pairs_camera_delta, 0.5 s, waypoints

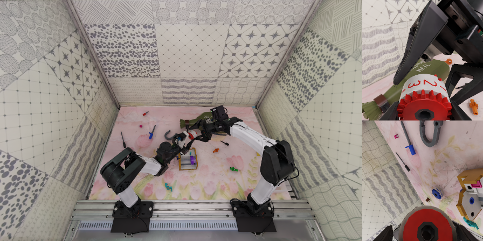R 72 73 836, -81 29 52, 48 83 29, 68. L 48 93 830, 70 -56 45, 71 62 -33, 54. Camera 882, 0 -63 -77

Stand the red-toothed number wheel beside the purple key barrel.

R: position x=+23 y=-7 z=-14 rotation rx=+0.7 ry=+0.7 rz=+0.3 grip=+1 | L: position x=+0 y=-3 z=+2 rotation rx=-9.0 ry=+4.7 rz=-6.1 grip=-41
